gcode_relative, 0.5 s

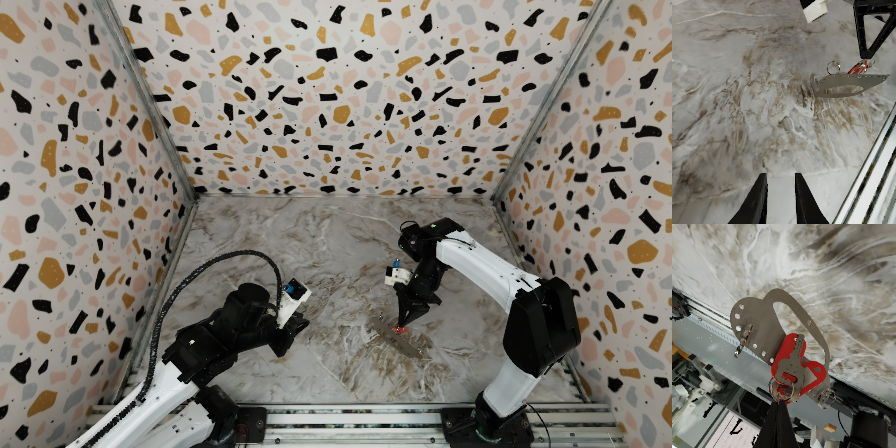R 191 -114 147, -45 33 -83, 19 -87 -46, 1. L 174 122 191, 45 -64 -63, -75 -65 11, 20. Camera -121 57 875, 64 -1 -76, 0 -100 2

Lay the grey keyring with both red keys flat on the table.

T1 G91 G1 X44.6 Y-43.1 Z-2.0 A-0.1 B-11.2 C12.0 S0.0
T2 G91 G1 X23.5 Y50.6 Z30.9 A11.6 B5.3 C12.2 S20.2
